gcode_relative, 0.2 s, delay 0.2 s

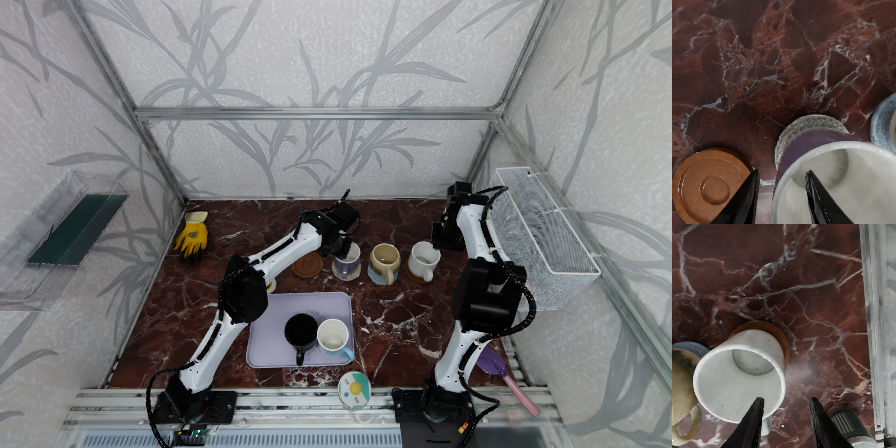R 399 -389 141, 17 -8 -98, -25 -97 4, 38. L 437 -60 80, 37 -12 -92, -37 -93 -2, 38. Camera -117 -56 883, 64 0 -77, 0 -100 0

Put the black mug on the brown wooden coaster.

T1 G91 G1 X0.0 Y0.0 Z0.0 A0.0 B0.0 C0.0 S38.1
T2 G91 G1 X-12.2 Y8.2 Z11.5 A1.3 B1.7 C0.3 S38.1
